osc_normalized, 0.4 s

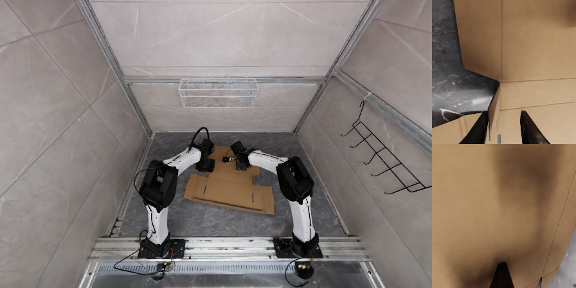R 448 -100 15, 43 -8 -90, 89 -16 43, 0. L 378 106 51, 13 -18 -98, -18 -97 16, 36. Camera -51 66 801, 65 -1 -76, 0 -100 0

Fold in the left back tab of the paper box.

[-0.002, -0.001, 0.000, 0.000, -0.001, -0.008, 1.00, 0.012, 0.040, -0.017, 0.060, -0.019, -0.004, 0.24]
